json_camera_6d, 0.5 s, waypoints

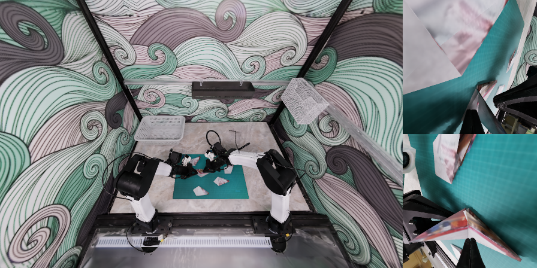R 21 239 802, -63 57 52, 76 33 56, 0. L -31 255 812, 80 31 52, 59 -58 -56, 0. Camera 800, 0 -65 -76
{"right": {"position": [0.021, 0.239, 0.802], "rotation": [-0.152, -0.754, 0.639, 0.758, 0.326, 0.565], "gripper": 0.000}, "left": {"position": [-0.031, 0.255, 0.812], "rotation": [-0.126, -0.750, 0.649, 0.589, -0.583, -0.559], "gripper": 0.000}}

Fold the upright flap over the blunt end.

{"right": {"position": [0.020, 0.252, 0.818], "rotation": [-0.155, -0.747, 0.647, 0.765, 0.324, 0.557], "gripper": 0.000}, "left": {"position": [-0.035, 0.240, 0.798], "rotation": [-0.145, -0.743, 0.654, 0.618, -0.584, -0.526], "gripper": 0.000}}
